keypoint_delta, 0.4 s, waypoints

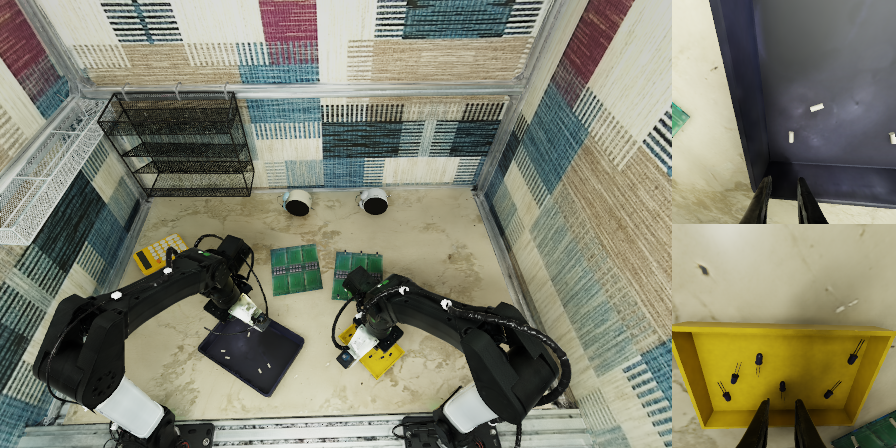R 86 844 329, -3 100 4, -69 -5 72, 18. L -251 823 396, 4 99 9, -54 10 -84, 19. Camera 884, 0 77 63, 100 1 0

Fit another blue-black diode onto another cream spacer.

R496518505510498486504502493 L504533508496497483491504476
